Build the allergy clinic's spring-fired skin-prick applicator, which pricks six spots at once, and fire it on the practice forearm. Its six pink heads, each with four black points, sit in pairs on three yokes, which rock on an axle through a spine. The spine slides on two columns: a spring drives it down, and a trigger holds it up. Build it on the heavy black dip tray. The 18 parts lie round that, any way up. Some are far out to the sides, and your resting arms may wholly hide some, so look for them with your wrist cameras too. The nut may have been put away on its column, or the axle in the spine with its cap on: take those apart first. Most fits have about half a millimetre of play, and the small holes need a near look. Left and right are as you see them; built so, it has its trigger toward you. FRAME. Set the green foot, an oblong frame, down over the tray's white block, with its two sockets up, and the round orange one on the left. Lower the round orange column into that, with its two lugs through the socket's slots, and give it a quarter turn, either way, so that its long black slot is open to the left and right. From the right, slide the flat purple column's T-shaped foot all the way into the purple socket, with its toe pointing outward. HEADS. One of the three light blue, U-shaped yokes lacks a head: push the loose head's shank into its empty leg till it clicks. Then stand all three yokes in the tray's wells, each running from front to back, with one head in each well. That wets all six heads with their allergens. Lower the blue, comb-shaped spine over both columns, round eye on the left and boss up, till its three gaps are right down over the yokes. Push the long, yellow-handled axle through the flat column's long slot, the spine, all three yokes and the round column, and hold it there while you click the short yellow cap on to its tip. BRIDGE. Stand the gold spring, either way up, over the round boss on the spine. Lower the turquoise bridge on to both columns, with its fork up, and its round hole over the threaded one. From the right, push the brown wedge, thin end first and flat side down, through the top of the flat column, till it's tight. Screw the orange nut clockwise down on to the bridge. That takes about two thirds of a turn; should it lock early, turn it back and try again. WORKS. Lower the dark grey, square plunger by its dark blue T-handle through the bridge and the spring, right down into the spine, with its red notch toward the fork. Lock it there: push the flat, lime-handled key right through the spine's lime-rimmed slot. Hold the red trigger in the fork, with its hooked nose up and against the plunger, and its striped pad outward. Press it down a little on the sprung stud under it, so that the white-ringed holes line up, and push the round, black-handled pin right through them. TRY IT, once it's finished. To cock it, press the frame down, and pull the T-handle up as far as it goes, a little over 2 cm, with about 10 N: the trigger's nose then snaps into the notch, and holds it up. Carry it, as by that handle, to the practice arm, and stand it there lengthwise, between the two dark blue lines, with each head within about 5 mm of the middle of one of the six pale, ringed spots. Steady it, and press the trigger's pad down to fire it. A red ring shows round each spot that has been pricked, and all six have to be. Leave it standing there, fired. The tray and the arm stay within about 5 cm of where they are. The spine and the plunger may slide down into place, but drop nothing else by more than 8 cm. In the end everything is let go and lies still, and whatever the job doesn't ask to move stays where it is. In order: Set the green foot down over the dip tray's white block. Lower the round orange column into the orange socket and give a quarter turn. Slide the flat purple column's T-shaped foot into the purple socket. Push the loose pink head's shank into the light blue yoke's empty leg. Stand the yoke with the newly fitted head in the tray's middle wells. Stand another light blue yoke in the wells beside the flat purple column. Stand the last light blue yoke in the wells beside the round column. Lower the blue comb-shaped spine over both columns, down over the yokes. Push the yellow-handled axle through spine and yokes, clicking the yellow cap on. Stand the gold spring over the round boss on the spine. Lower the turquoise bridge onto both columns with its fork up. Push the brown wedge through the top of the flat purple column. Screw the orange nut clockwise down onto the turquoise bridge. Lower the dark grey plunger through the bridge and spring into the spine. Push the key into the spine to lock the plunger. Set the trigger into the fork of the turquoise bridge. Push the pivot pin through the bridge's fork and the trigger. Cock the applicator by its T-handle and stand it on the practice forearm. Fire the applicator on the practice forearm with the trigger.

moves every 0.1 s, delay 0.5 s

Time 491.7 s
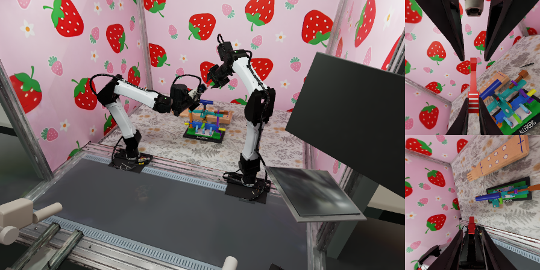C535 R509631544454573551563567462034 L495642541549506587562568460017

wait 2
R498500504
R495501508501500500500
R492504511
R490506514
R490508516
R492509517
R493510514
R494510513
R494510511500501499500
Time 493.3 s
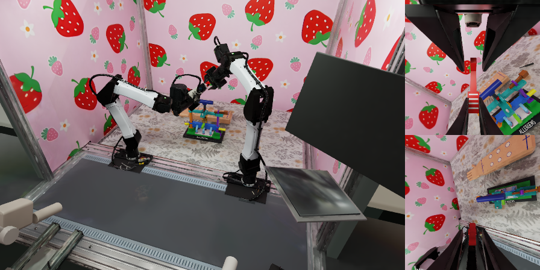C535 R506635546454573550564567462034 L495642541549506587562568460017

R498503508
R498503508
R499503507
R499502505
R500501503
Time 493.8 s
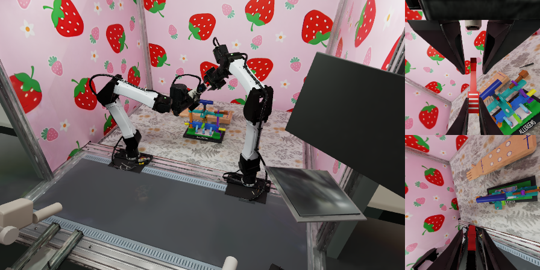C535 R505636547454573550565566462034 L495642541549506587562568460017

hold
hold
R501501500499500500465
R501500500499500500465
R500501500499500500486
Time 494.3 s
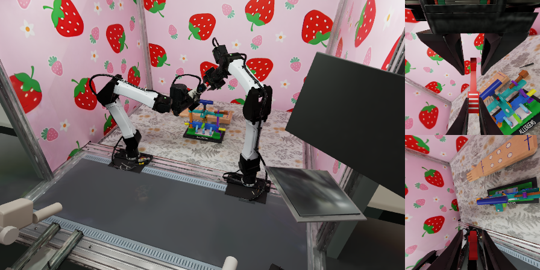C535 R505637549454573551564566462034 L495642541549506587562568460017

R500500500500500500491
R500499499500500500491
R500499500500500500491
hold
hold
